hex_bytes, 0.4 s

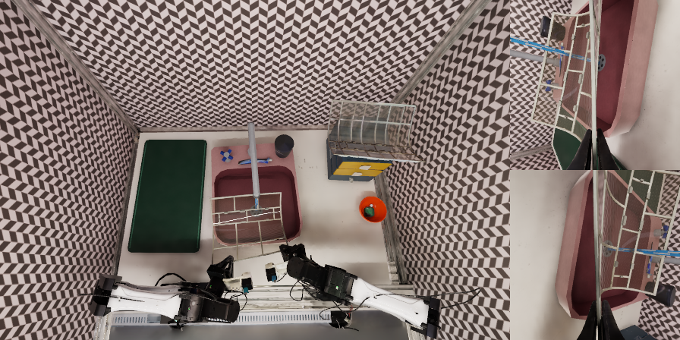R 94 962 61, -48 72 51, -21 -65 73, 2. L -92 984 26, 34 50 79, 20 79 -58, 5. Camera 1150, 0 94 35, 100 0 0

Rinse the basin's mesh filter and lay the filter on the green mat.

61F7296C97CE7628C3FFF9F383F92F7948BA891FFF
